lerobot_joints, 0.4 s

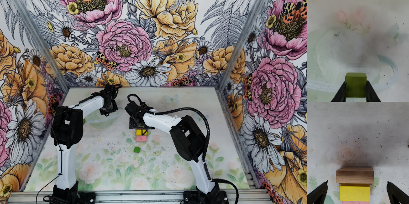R joints 44 121 92 -41 16 41, 378 -4 70, 43 3 -90, 1 -100 -4, 93. L joints -15 127 97 -39 -14 -36, 498 211 49, 40 15 -90, 40 -92 3, 29. Camera -139 -58 884, 65 -1 -76, -1 -100 0
{"right_j1.pos": 43.8, "right_j2.pos": 121.2, "right_j3.pos": 92.1, "right_j4.pos": -40.7, "right_j5.pos": 16.0, "right_j6.pos": 41.1, "right_grip.pos": 99, "left_j1.pos": -15.0, "left_j2.pos": 126.8, "left_j3.pos": 96.7, "left_j4.pos": -38.8, "left_j5.pos": -14.1, "left_j6.pos": -36.1, "left_grip.pos": 31}

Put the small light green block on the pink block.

{"right_j1.pos": 38.5, "right_j2.pos": 114.6, "right_j3.pos": 85.5, "right_j4.pos": -37.4, "right_j5.pos": 12.9, "right_j6.pos": 31.2, "right_grip.pos": 99, "left_j1.pos": -23.6, "left_j2.pos": 117.6, "left_j3.pos": 88.1, "left_j4.pos": -39.9, "left_j5.pos": -15.5, "left_j6.pos": -38.6, "left_grip.pos": 0}
